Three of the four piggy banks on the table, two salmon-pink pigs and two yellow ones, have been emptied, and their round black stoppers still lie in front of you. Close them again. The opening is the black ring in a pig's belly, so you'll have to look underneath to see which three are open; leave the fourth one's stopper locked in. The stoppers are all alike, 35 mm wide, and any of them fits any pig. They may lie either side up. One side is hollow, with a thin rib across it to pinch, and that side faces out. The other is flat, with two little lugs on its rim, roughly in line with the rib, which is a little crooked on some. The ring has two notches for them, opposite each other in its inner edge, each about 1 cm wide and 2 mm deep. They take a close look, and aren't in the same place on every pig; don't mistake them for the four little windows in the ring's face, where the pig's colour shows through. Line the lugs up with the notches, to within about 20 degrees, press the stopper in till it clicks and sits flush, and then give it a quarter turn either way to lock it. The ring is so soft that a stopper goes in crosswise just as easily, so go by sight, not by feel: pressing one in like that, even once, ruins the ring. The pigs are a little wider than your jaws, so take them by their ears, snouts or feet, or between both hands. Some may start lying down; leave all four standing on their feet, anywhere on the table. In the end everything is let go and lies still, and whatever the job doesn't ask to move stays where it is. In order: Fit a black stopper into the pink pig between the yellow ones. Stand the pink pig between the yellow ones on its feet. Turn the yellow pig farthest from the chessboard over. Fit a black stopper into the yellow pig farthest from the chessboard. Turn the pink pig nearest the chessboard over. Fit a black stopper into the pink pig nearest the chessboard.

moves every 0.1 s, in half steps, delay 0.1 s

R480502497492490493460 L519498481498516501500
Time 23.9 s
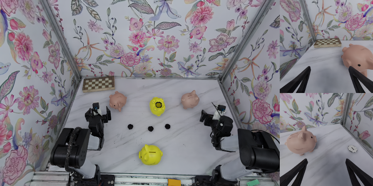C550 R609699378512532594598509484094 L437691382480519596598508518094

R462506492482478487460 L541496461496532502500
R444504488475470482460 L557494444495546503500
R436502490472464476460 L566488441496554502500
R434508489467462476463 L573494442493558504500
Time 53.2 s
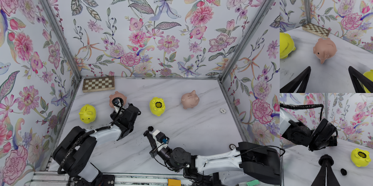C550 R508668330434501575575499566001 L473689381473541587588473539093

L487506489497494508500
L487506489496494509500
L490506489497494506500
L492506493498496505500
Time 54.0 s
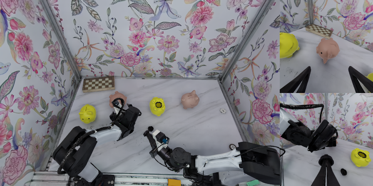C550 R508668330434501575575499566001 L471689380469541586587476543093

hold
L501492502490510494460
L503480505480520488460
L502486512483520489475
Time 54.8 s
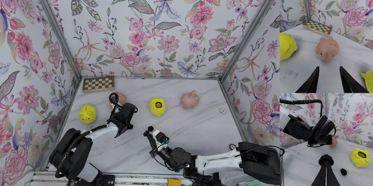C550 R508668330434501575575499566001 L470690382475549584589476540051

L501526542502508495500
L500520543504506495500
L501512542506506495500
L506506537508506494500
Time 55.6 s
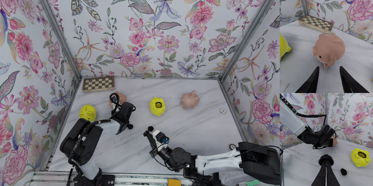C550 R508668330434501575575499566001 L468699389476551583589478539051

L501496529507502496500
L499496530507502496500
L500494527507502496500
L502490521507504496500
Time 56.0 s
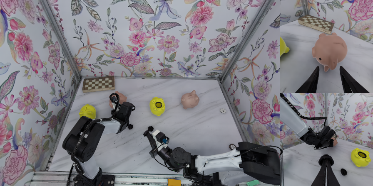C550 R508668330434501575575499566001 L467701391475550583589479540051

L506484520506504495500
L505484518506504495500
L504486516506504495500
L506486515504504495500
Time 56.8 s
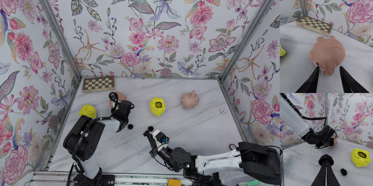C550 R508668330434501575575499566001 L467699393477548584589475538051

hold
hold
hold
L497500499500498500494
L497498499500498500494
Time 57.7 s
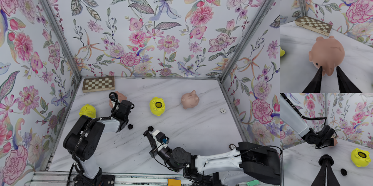C550 R508668330434501575575499566001 L467699393478548585589475538034

L497496499500498500488
L497498499500498500488
L497498499500498500488
L498496501500498500490
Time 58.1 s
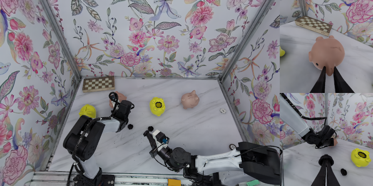C550 R508668330434501575575499566001 L467699393478548585589475538017

L498496501501500502492
L497498499500500500492
L497498499500500500493
L497498499500500500495
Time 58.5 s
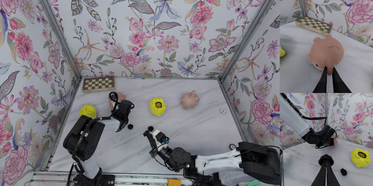C550 R508668330434501575575499566001 L467699394477548584589476538013

L498470492499500498495
L495440487496500497504
L498434488487498484500
L502438495480496470500
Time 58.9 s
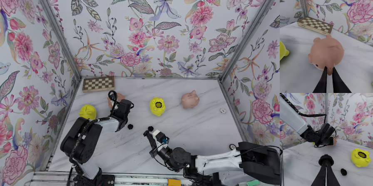C550 R508668330434501575575499566001 L466695392477550583589476539013

L504468495469496462500
L506500486459498460500
L510518479456500458500
L513516477455500456500
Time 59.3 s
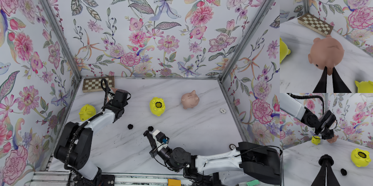C550 R508668330434501575575499566001 L465686394483562577582466546013

L518512482456500455500
L519512484456500455500
L520518483456502453500
L521522480454502454500
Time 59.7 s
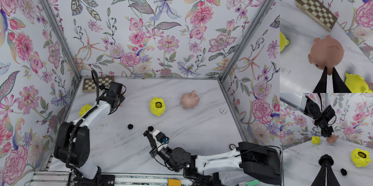C550 R508668330434501575575499566001 L465684393496576565572458555013

L521520480454502454500
L525514483456502453500
L527510482456502450500
L526508480456500450500
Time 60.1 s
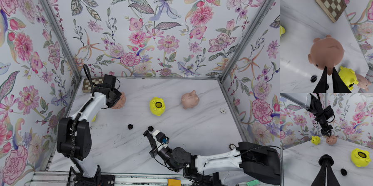C550 R508668330434501575575499566001 L464684393511586549561455565012

L526508480455500451500
L527506479455502451500
L529504478455502449500
L527504475455502449500
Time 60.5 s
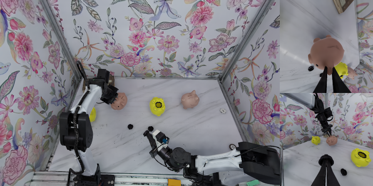C550 R508668330434501575575499566001 L464682394528589535549455575012

L529502474455500447500
L530498475455500447500
L530508475455500447500
L530516475455500447500
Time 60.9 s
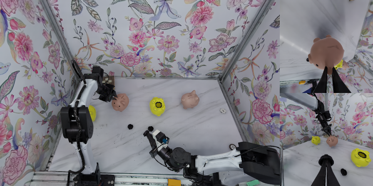C550 R508668330434501575575499566001 L465682393546586521538460583012

L529530474463502458500
L530536475473502469500
L527532479485504479500
L525524483489504483500
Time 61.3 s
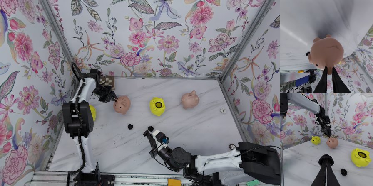C550 R508668330434501575575499566001 L465686392557581510531467589012

L522524486490504485500
L520522492493504486500
L520528490493504486500
L519532488491504487500
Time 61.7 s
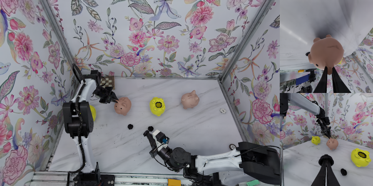C550 R508668330434501575575499566001 L466688392559580510531467589012

L519534488492504488500
L520530490492504488500
L520526490492504488500
L520520490492504488500
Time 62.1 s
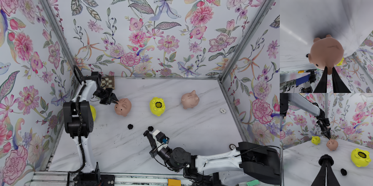C550 R508668330434501575575499566001 L466690391559580509531467589011

L519518488492504488500
L519520488491504487500
L517516489492502488500
L513510491494502492500
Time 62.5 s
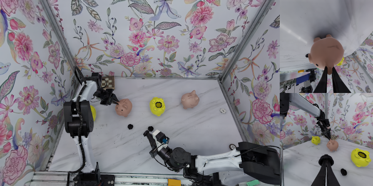C550 R508668330434501575575499566001 L467691391562578508531467589011

L507510492495502498500
L502508495
L498508496
L496508497
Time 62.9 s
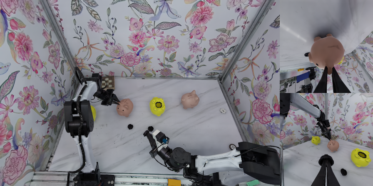C550 R508668330434501575575499566001 L468691391564576507530466589011

L496508497
L496508497
L496508497
L496506497
L496506497
L495506498
L497506499
L497504499
L497504499
L497504499
L497504499
L497504499
L497504499
L497504499
L497504499
L498504501
L498502501501498502504
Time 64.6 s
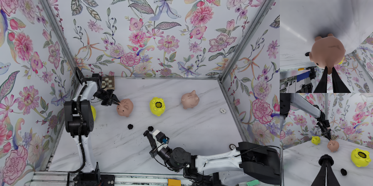C550 R508668330434501575575499566001 L468691390564576506530467590011

L499502503
L499502503503500501540
L499502503500500500540
L504494503503500496523
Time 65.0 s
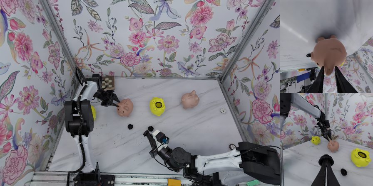C550 R508668330434501575575499566001 L467694390561579505531471590038

L510474506507500492500
L511468508511500490500
L510468506509500491500
L511470503507500492500
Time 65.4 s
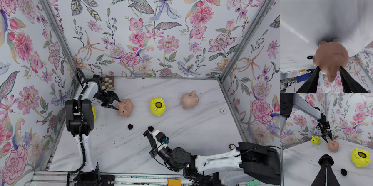C550 R508668330434501575575499566001 L467696390560580504531472591050

L507472501505500493500
L505476502506500495500
L503484501
L500494500
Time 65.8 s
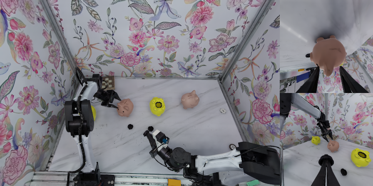C550 R508668330434501575575499566001 L468692390563577507530468590050

hold
hold
hold
L500504500
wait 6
R487502496 L485478497498500501540
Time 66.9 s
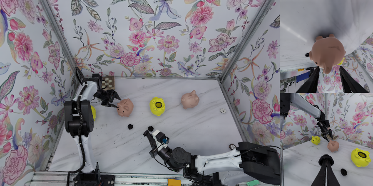C550 R508668330434501575575499566001 L468692390564577507530467590050

R473500491 L470450495498500501540
R470502491 L470444498500500500526
R481504494 L460436496506504503505
R496506500 L459438485508508507500
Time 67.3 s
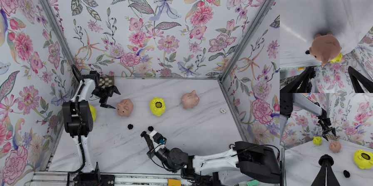C550 R505667328433501574574499567001 L465686391563577508530466589092

R499506503 L472452481520514512500
R499506503 L482468482530520518500
R499506503 L491486482537524524500
R501504502 L495496491542526525500
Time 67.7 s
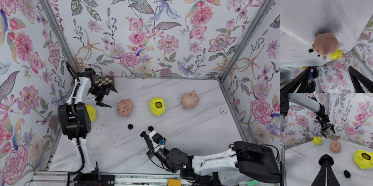C550 R505668328433501574574499567001 L462679388560579512537459583093

L496506500548526527500
L498506505550526528500
L498504510552526527500
L498498517555526528500
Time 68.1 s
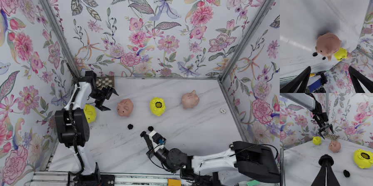C550 R505668329434501575575499566001 L462680384555582518550451571093

L497498520557526527500
L497498520557526527500
L497498520558526529500
L498494521558526529500
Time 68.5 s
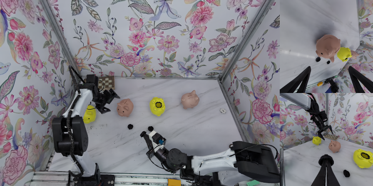C550 R505668329434501575575499566001 L463682382550582529563443553093

L499492523559526528500
L498490526559524528500
L498490526559524528500
L499488525559524528500
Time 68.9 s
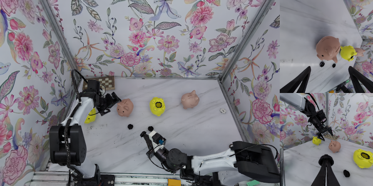C550 R505668329434501575575499566001 L464684381545579542576441529093

L500484527560526530500
L500482527562526529500
L500480527562526529500
L499480525562524529500
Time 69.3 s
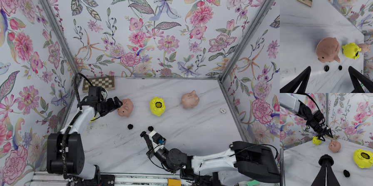C550 R505668329434501575575499566001 L465686380544574551583445509093

L502478526564524528500
L502474526564524528500
L502472526563524526500
L503470528564524528500
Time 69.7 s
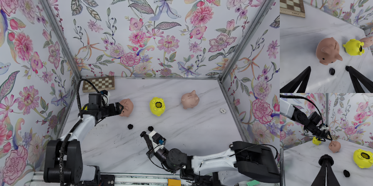C550 R505668329434501575575499566001 L466688378544565562588456484093

L506468524566526527500
L507468523566526527500
L508464520565526525500
L512462519567528524500
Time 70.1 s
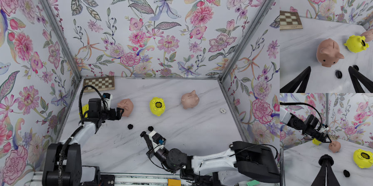C550 R505668329434501575575499566001 L466690378544558569590469468093

L511460517567528524500
L513458516567528524500
L509454518554522517500
L506456520542514512500
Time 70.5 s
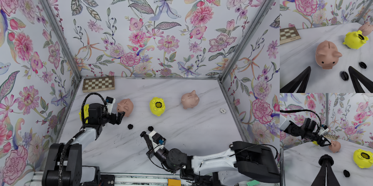C550 R505668329434501575575499566001 L468690377549547574586487451093

L501460520531508507500
L499472516522504504500
L497480513515502503500
L497484511513500503500
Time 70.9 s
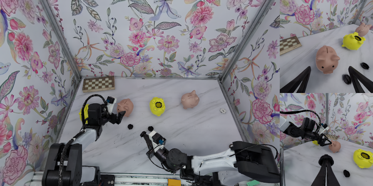C550 R505668329434501575575499566001 L469687378551540576584495446093

L497488511510500502500
L497492508506500499500
L498498505
hold
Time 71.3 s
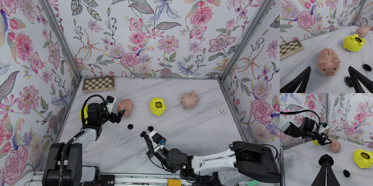C550 R505668329434501575575499566001 L469685380551537578584498446093

hold
hold
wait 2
L505502506498492501500
L510502515499484503500
